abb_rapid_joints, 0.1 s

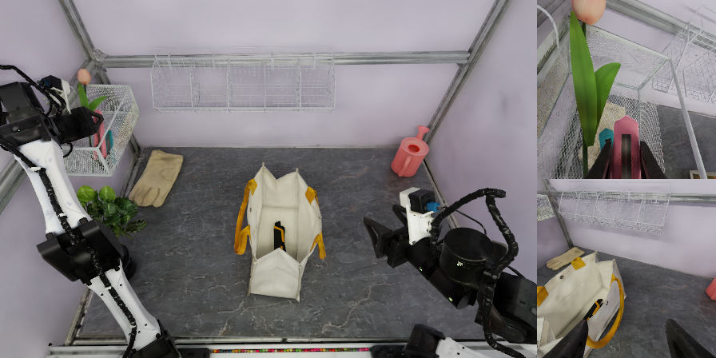R joints 52 37 59 -39 27 8, 202 -175 355, 89 38 -26, 39 -92 -2, 69. L joints 32 122 146 -60 36 2, 503 504 362, 86 -15 -49, 2 -94 33, 25. Camera -115 59 866, 63 -1 -77, -1 -100 0
T_ROB_R: MoveAbsJ [52.4,36.8,58.9,-39.1,27.1,8.3], vmax, fine, tool0;
T_ROB_R: g_MoveTo 69.5;
T_ROB_L: MoveAbsJ [31.8,122.4,145.7,-59.8,35.9,1.5], vmax, fine, tool0;
T_ROB_L: g_MoveTo 24.5;

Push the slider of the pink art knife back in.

T_ROB_R: g_MoveTo 69.8;
T_ROB_L: MoveAbsJ [31.9,122.1,146.0,-59.2,36.1,1.3], vmax, fine, tool0;
T_ROB_L: g_MoveTo 0.0;
